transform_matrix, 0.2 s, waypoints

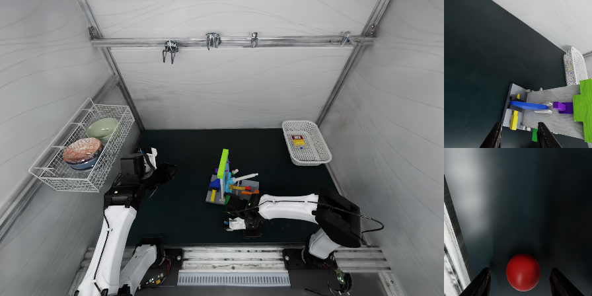R 108 -77 24, -1 -4 -100, 100 2 -1, 56. L 264 242 256, 72 -40 -57, 4 -79 61, 36. Camera -134 37 862, 65 1 -76, 0 -100 -1
right matrix: -0.021 1.000 -0.008 0.108 0.999 0.021 -0.038 -0.077 -0.038 -0.009 -0.999 0.024; gripper: 0.056
left matrix: 0.696 0.042 0.717 0.264 0.462 -0.790 -0.402 0.242 0.550 0.611 -0.569 0.256; gripper: 0.036

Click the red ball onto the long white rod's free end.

right matrix: -0.013 1.000 -0.001 0.110 1.000 0.013 -0.017 -0.073 -0.017 -0.002 -1.000 0.019; gripper: 0.057
